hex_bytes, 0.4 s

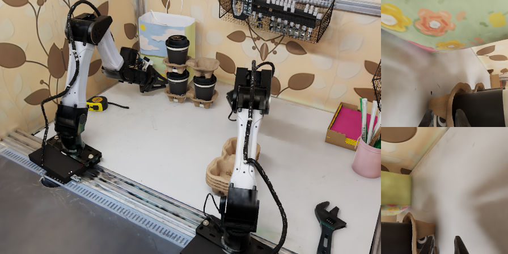R 163 721 1222, -23 47 86, 45 83 -33, 18. L -102 709 1339, 85 42 34, 50 -84 -21, 19. Camera 763, 0 57 82, 100 0 0

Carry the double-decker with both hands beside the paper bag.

8157ED7DA7FC80F80FCC38A87917458518AC7DDCBE
